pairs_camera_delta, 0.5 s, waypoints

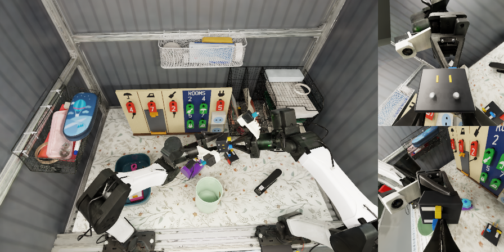R 160 67 693, -87 14 47, 37 -43 82, 0. L 121 56 717, 94 -32 4, 29 89 37, 48. Camera 900, -2 -61 -79

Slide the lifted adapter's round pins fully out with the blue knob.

R: position x=-12 y=+12 z=-31 rotation rx=+1.2 ry=-1.6 rz=-0.4 | L: position x=+0 y=+0 z=+3 rotation rx=-0.6 ry=-1.0 rz=-0.5 grip=-44
